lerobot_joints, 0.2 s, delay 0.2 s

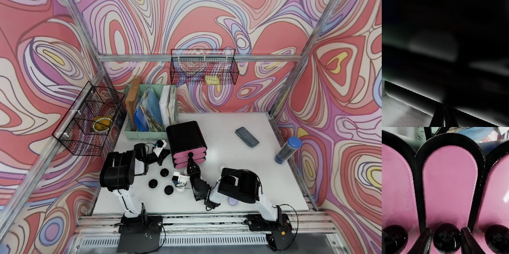R joints 71 129 47 82 57 -91, 281 67 94, 97 24 1, -1 2 100, 30. L joints 5 105 31 42 55 24, 365 193 70, 55 -78 -30, -81 -58 4, 0. Camera -127 67 881, 64 -1 -77, -1 -100 0
{"right_j1.pos": 70.5, "right_j2.pos": 129.0, "right_j3.pos": 46.7, "right_j4.pos": 82.4, "right_j5.pos": 56.6, "right_j6.pos": -91.3, "right_grip.pos": 32, "left_j1.pos": 4.6, "left_j2.pos": 104.9, "left_j3.pos": 30.6, "left_j4.pos": 42.5, "left_j5.pos": 55.4, "left_j6.pos": 24.5, "left_grip.pos": 0}

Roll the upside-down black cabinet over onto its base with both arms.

{"right_j1.pos": 66.9, "right_j2.pos": 122.7, "right_j3.pos": 40.6, "right_j4.pos": 81.3, "right_j5.pos": 52.5, "right_j6.pos": -79.3, "right_grip.pos": 0, "left_j1.pos": -5.0, "left_j2.pos": 91.1, "left_j3.pos": 34.5, "left_j4.pos": 24.8, "left_j5.pos": 38.8, "left_j6.pos": 20.2, "left_grip.pos": 0}
